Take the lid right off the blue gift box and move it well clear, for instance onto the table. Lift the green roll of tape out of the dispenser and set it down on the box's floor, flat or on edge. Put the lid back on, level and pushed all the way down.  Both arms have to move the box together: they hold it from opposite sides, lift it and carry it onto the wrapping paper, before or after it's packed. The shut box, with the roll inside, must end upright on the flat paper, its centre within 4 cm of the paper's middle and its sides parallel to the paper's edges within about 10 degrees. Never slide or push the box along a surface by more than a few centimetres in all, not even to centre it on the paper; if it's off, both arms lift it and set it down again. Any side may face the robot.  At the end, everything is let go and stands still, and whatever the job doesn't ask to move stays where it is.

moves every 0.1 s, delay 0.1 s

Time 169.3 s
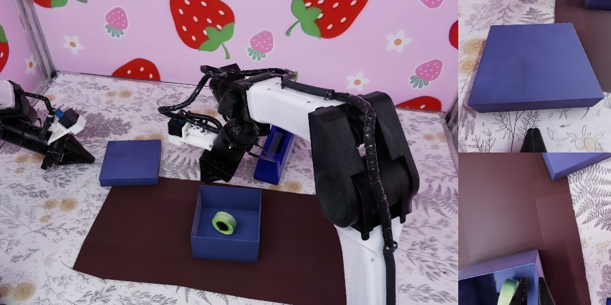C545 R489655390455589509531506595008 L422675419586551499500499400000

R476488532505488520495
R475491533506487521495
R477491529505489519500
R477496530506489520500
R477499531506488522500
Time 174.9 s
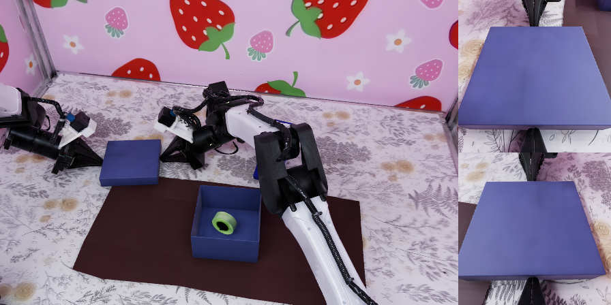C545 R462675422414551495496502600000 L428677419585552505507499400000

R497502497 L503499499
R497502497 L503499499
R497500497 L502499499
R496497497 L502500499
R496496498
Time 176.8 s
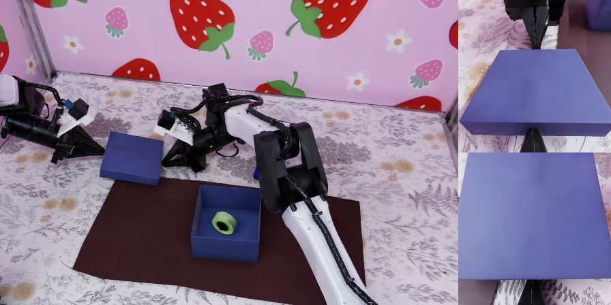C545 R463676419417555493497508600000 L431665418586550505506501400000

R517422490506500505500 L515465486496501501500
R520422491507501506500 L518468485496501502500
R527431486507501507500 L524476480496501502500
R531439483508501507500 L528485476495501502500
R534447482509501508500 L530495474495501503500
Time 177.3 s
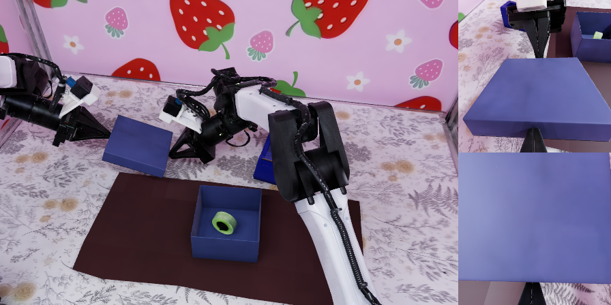C545 R472662409419557492500514599000 L441648410588548502502500400000

R535451484511501509500 L531500478497501503500
R525454494513501509500 L521504488498500503500
R524454494513500510500 L521504490499499504500
R525454493513500510500 L522504490500499504500
R522457493512500510500 L518506491500499504500
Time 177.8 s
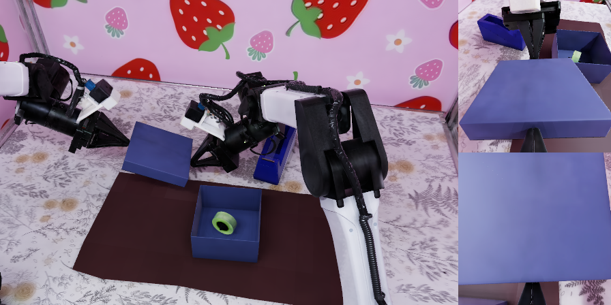C545 R483659401419559494503514599000 L452645402588547497498496400000

R524455491512500510500 L521504491502499504500
R526455489512500510500 L523504492502498505500
R521458491511500510500 L518507494502498505500
R524459489511500510500 L521507495502498506500
R525461485510500510500 L523509496503497506500
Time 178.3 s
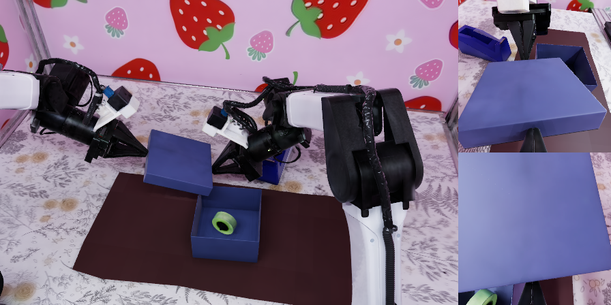C545 R494655394419559498507512599000 L462642392589546491493494400000

R528466479509499510500 L526513493503497507500
R529468478508500511500 L528513494505497506500
R526471478507499511500 L527514499506495506500
R525475475506499511500 L526514504507494505500
R522476476505499511500 L525513508509493505500
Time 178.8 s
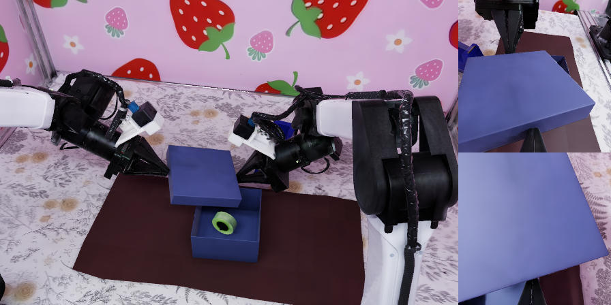C545 R507654387420560504510507599000 L474644380587546483487488402000

R519477476503499512500 L523510513510493504500
R515477479502499512500 L519506518512492503500
R511477480501499512500 L516504522512491502500
R508478481500499512500 L513503525513491501500
R507478482500499512500 L512502526513491501500
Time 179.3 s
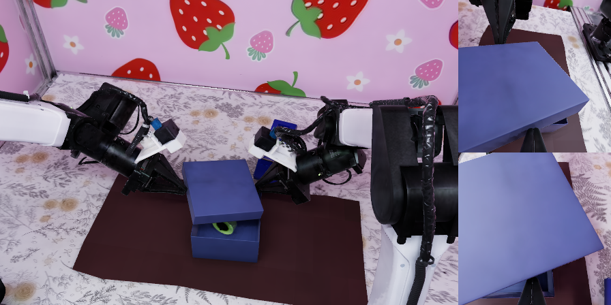C545 R515655381420560507511503599000 L482648373585548479485484403000

R505479484499499512500 L511501527514491501500
R505479484499500511500 L510501528514491500500
R502479486498500511500 L508500529514491500500
R502479486498501511500 L508500529513491500500
R503480486498501511500 L510499529514492500500
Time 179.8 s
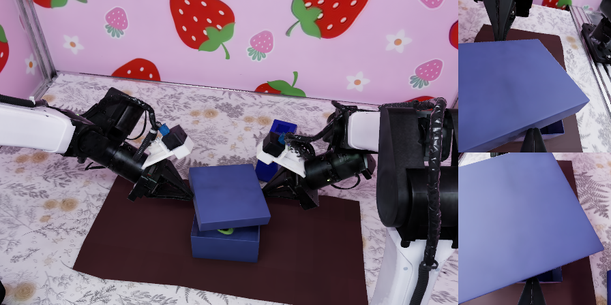C545 R518655379420559507510501600000 L485649370584549478485483403000

R503481486498501511500 L510499529514492500500
R502480487497501511500 L508499530514492500500
R500480489497501511500 L506499532514491499500
R499480490497501511500 L505499533514491499500
R498480491497501511500 L505499533514491499500
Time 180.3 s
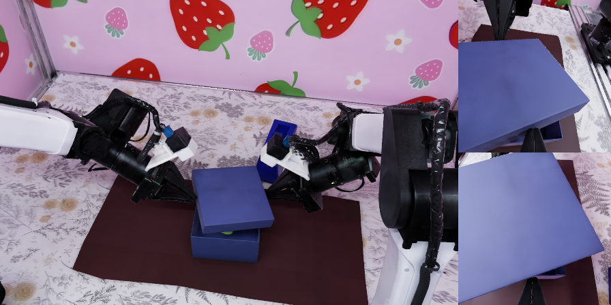C545 R520655377420559507509501600000 L486649369584549478484483403000

R498480491497501511500 L505499533514491499500
R498480491497501511500 L504498531513492499500
R497480490497501511500 L504498530513492499500
R497480490497501511500 L504498529512493499500
R497480490496501511500 L504498529512493499500
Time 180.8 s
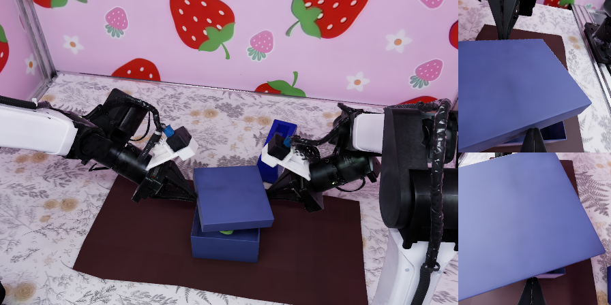C545 R520655377420559507509500600000 L486649370584550479485484402000

R498480490496501511500 L503498529512493499500
R499480490496501511500 L502498529512493499500
R499480490497501511500 L502498529512493499500
R499480491497502511500 L501498528512493499500
R499480492497502511500 L501498528512493499500
R499480492497502511500 L502498528512493499500
R499480492497502510500 L502498528512493499500
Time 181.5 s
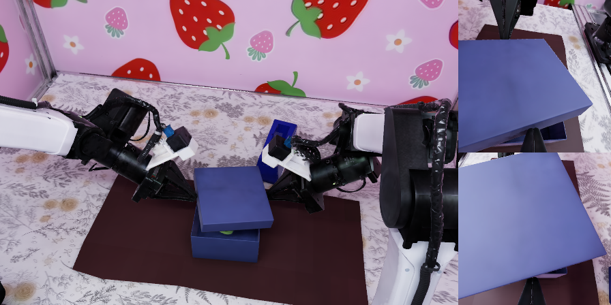C545 R520654377419558507509501600000 L487649370584550480485485402000

R498482492497501509500 L502498528512493499500
R496486493497500508500 L503498524511494499500
R495492495498500506500 L504498519509496499500
R495496498499500504500 L505497512506498498500
R497499500 L506497505504500498500
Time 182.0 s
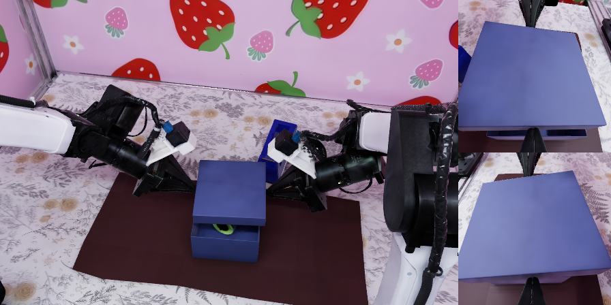C545 R520650375415552506510504599000 L486649376585552489492492401000

R497499501 L506496504503501498500
R498499502 L506496503503501497500
R498499503 L506496502502501497500
R498499503 L506496502502501497500
R498499503 L506496502502501497500
R498499503 L506496502502502497500
R498499503 L506496502502502497500
R498499503 L506496501502502497500
R496499503 L508495501502502497500
R494499503 L510495501502502497500
R492499503 L512495501502502497500
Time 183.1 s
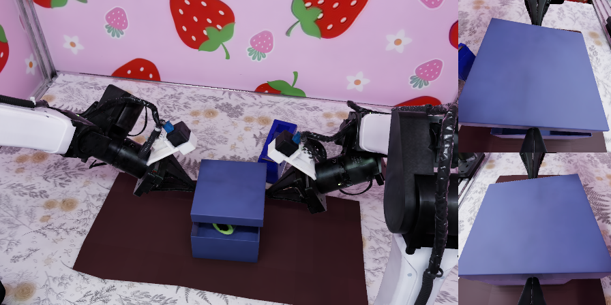C545 R520650374415552506510505599000 L486650377584553490493493400000

R490500504 L514495501502502497500
R492501506500499501500 L516493499500503496500
R494503507498498501500 L518491498498504495500
R496506507496498501500 L519490496496504494500
R497509507495498501500 L519488496495504494500
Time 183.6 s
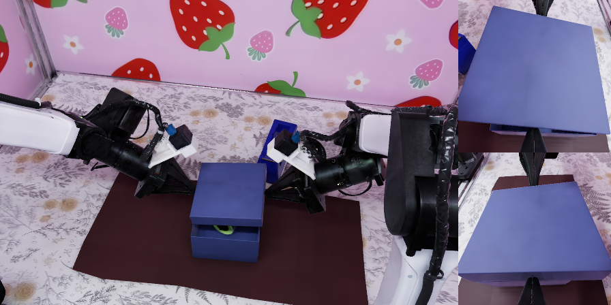C545 R519650374415552506512507599000 L485653377583555490495490401000

R497510506495498501500 L519485496496504493500
R497511504495498501500 L519484495496505493500
R498512504494498501500 L519483494495505492500
R498511504495498501500 L519482494496505492500
R499512504495498501500 L520482494496506492500
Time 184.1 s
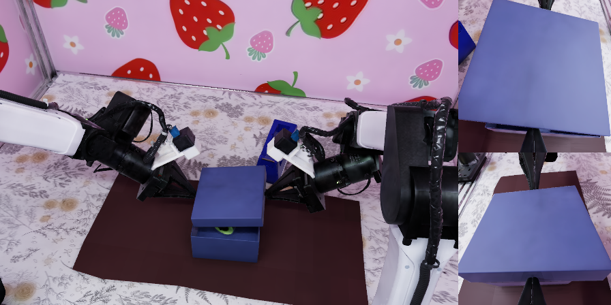C545 R520652375414551503511513599000 L486656378582557489499482402000

R499511503495498501500 L520480494497506491500
R499510503496498501500 L520479494498507491500
R498509503497498500500 L519478493499507490500
R498507503 L519478494500507490500
R498507503 L519477494500507490500
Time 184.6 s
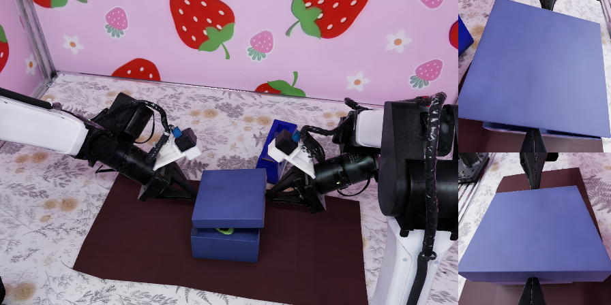C545 R520653375414551500509516598000 L486657377581557487500479402000

R498508504 L519478494501507490500
R498508504 L519478494501507490500
R498508504 L519478494501507490500
R498508504 L519478494501507490500
R497511502 L518477494502506490500
R496514500498498500500 L518476493504506490500
R497517499498498499500 L518477493504505490500
R498520498498498499500 L518477492504505490500
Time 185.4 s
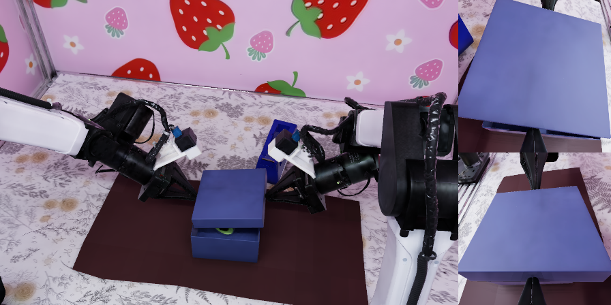C545 R520653375414551500509517598000 L486657377581557487501478403000

R498522497498498499500 L518477492505505490500
R498523499499497499500 L518476492505505490500
R498523500499497498500 L517476492505505490500
R498521501500497498500 L517476492505505490500
R498520501500497498500 L517476491505505490500
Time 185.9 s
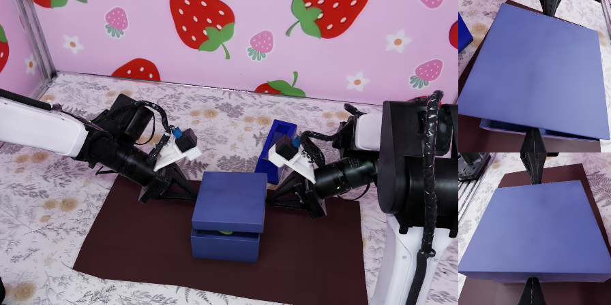C545 R520656374414551499509517598000 L486657377581557488502477403000

R498519500500497497500 L517476491505505490500
R498518500499497497500 L517475492505505490500
R499517500499498497500 L518475492505506490500
R499517501499498497500 L517476493506506490500
R498517501499498497500 L517476493506506490500
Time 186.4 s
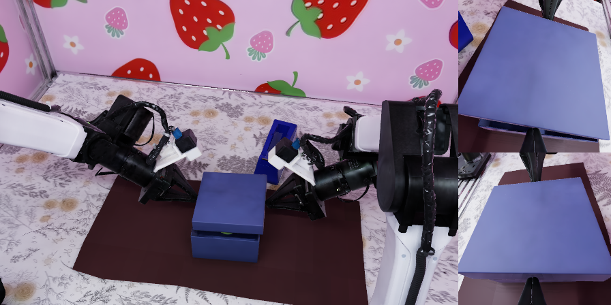C545 R520656374414551499508517598000 L486657377581557489503477403000

R498516501499498497500 L517476492506506490500
R498516500499498497500 L517476492505506490500
R498516500498498497500 L517475492505506490500
R498516500498498498500 L517476492505506490500
R498516500498498498500 L517476492505507490500
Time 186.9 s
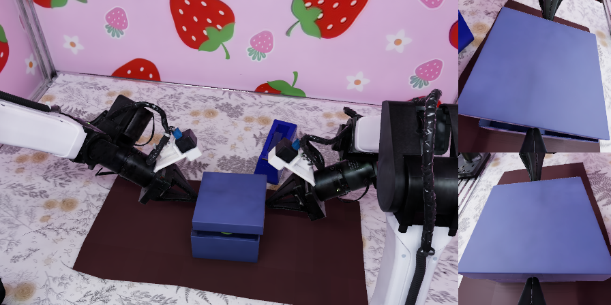C545 R520657374414551499508516598000 L486657377581558489503477403000

R499514501498497497500 L517475491504506490500
R499512501497497497500 L517475490503506491500
R499513501496497497500 L516474488502505491500
R500514501496496498500 L516474486501505492500
R500515500496496497500 L516474486501505492500
R499516499496496497500 L516475486501505492500
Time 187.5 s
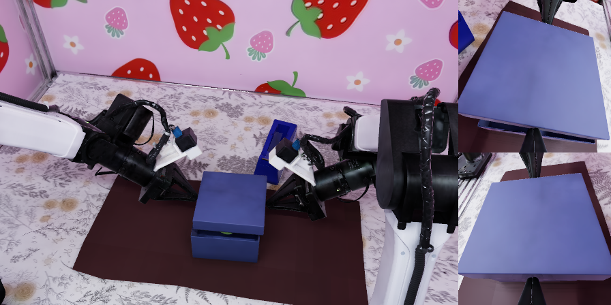C545 R520657374414550497507518598000 L486656376581557489504476403000

R498513499497496497500 L515478488501505492500
R498511500498497498500 L514480489502505493500
R498510501498497498500 L513482490502505493500
R498509501498497498500 L513483490502505493500
R498509501498498498500 L513483491502506493500
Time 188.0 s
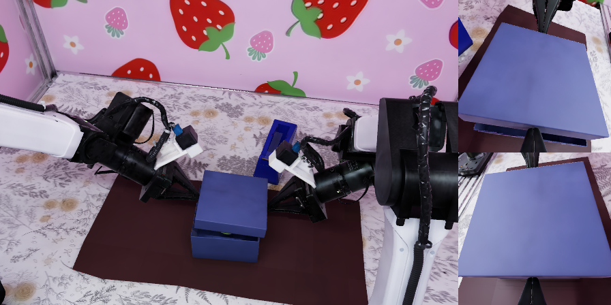C545 R521659373414551495506519598000 L487654375582557489505475403000

R498509501498498498500 L513484491502506493500
R498509501498498498500 L513484491502506493500
R498509501498498498500 L513484491502506493500
R495508499499498498500 L513483490504506492500
R492508498500498499500 L513482490505506492500
R490507497 L513481490506506491500
R489506497501498499500 L513481490507506491500
R488502497 L512482490507506491500
